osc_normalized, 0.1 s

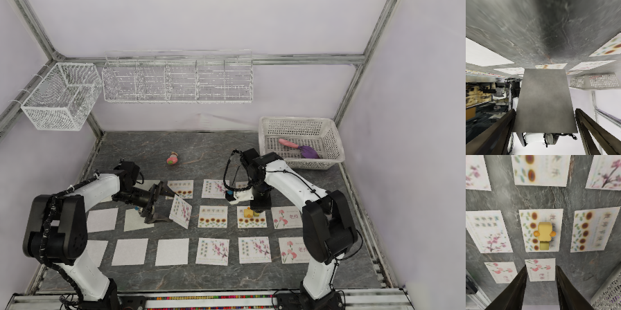R 299 -162 91, 0 -1 -100, 100 0 0, 40. L 290 144 103, -7 -85 -53, 99 -11 5, 88. Camera -109 -56 883, 63 -2 -78, -2 -100 1

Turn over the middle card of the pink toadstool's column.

[0.000, 0.000, 0.000, 0.000, 0.000, 0.000, 0.11, -0.002, 0.001, -0.024, 0.000, 0.000, 0.000, -0.86]
